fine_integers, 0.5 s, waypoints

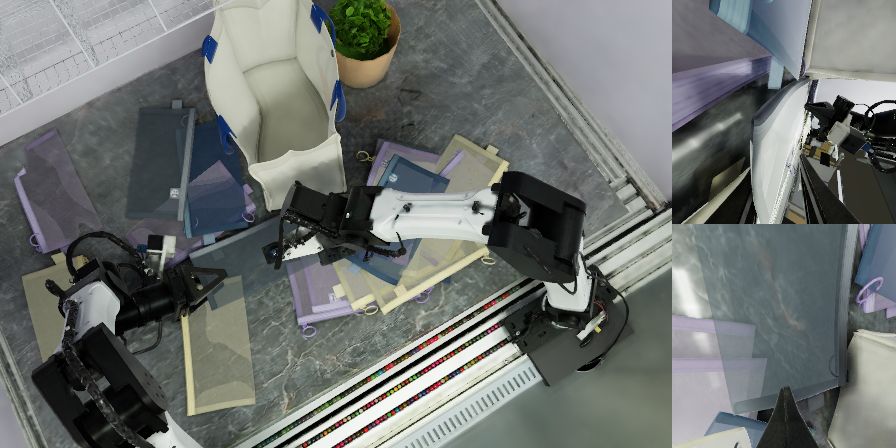R 327 2 18, 25 23 -94, 96 -15 22, 0. L 343 190 30, -8 -91 -40, 4 -41 91, 36. Camera 102 87 1010, 22 -13 -97, -51 -86 0
32673,193,1802,-23094,-20446,-5478,0,34331,18950,3000,19881,-154,-1021,3632

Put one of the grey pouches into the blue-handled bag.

32147,-204,1016,-23155,-20466,-5031,0,34758,18730,4786,18185,-555,-717,1905
